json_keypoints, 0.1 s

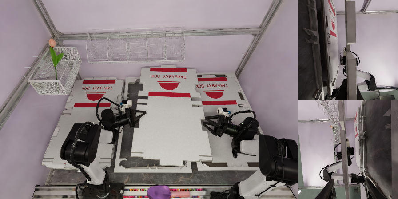R 324 -186 164, 32 95 -1, -4 0 -100, 49. L 343 136 177, 40 -92 3, -2 2 100, 7. Camera -93 46 876, 60 8 -79, 9 -100 -3
{"right": {"points": [285.8, -300.2, 165.6, 325.1, -186.5, 198.9, 322.3, -186.2, 130.0]}, "left": {"points": [294.4, 246.2, 173.9, 342.3, 136.7, 190.7, 342.9, 136.2, 163.3]}}

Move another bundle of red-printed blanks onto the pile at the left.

{"right": {"points": [303.4, -276.2, 168.7, 344.5, -163.8, 204.2, 344.1, -162.9, 135.7]}, "left": {"points": [294.5, 246.3, 173.9, 342.4, 136.6, 187.0, 342.8, 136.2, 167.0]}}
